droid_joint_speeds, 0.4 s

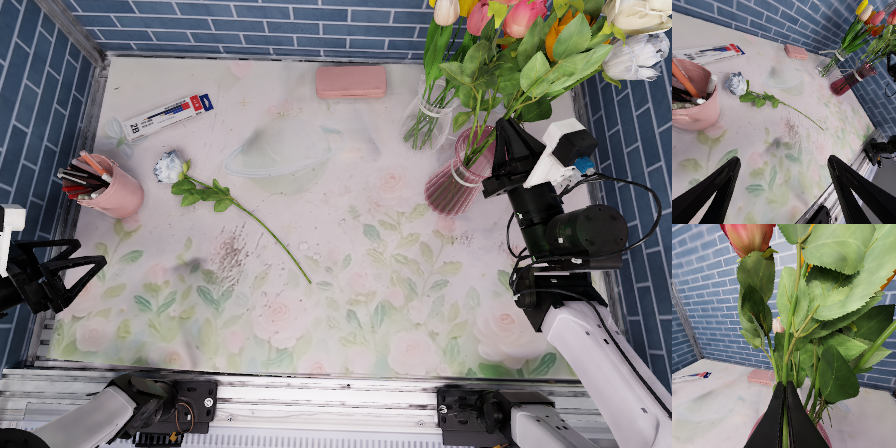R joints 2 78 37 47 -16 4, 422 -245 285, 95 30 9, 30 -95 -5, 4. L joints 52 82 63 -81 56 67, 236 380 196, 59 -59 -54, -35 -80 49, 92. Camera 146 -9 747, 26 0 -96, 3 -100 1

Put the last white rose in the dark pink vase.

[0.01, 0.00, 0.00, 0.01, 0.02, -0.01, 0.70, 0.00, 0.00, 0.00, 0.00, 0.00, 0.00, 0.00]
